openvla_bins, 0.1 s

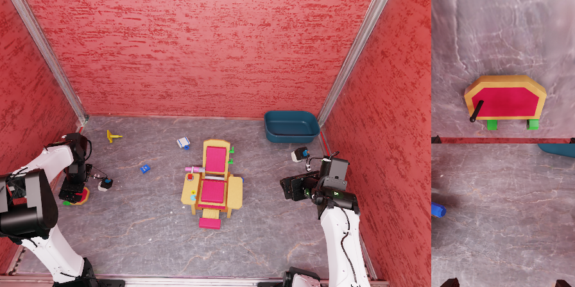R 249 119 795, -20 -8 98, 96 -19 19, 65. L -503 167 901, -35 60 72, 3 77 -64, 88. Camera 872, 2 -63 -78

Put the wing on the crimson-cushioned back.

128 128 128 128 128 128 191 128 128 128 128 128 128 255
